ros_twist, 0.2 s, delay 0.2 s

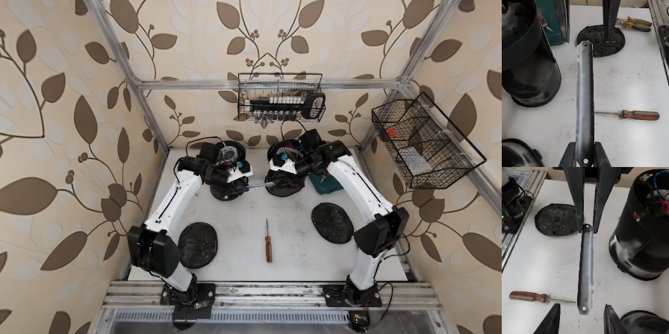R 323 -24 279, -8 78 -62, 100 10 0, 34. L 314 90 258, 6 -78 -62, -100 -9 1, 14. Camera -97 55 909, 61 2 -79, 1 -100 -2

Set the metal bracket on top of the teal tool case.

right_twist: {linear: {x: -0.002, y: 0.028, z: -0.008}, angular: {x: 0.00, y: 0.00, z: 0.00}}
right_gripper: {position: 0.035}
left_twist: {linear: {x: 0.000, y: 0.000, z: 0.000}, angular: {x: 0.00, y: 0.00, z: 0.00}}
left_gripper: {position: 0.000}
